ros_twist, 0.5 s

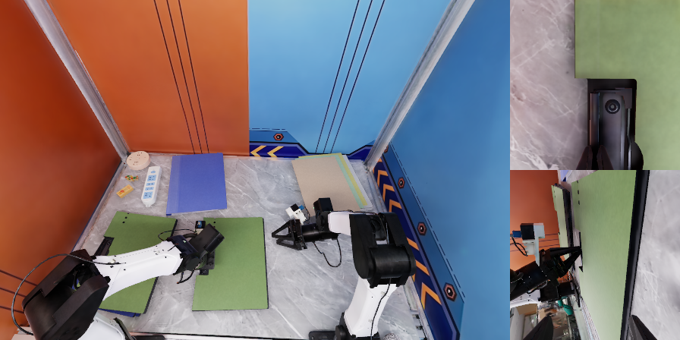R 298 -136 64, 0 94 -34, -1 -34 -94, 57. L 252 126 18, 36 4 -93, 1 -100 -4, 6. Camera -56 -40 835, 65 -2 -76, -2 -100 1

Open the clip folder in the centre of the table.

right_twist: {linear: {x: 0.001, y: 0.002, z: -0.004}, angular: {x: -0.01, y: -0.01, z: 0.00}}
right_gripper: {position: 0.056}
left_twist: {linear: {x: 0.000, y: 0.000, z: -0.008}, angular: {x: 0.02, y: 0.01, z: 0.00}}
left_gripper: {position: 0.001}
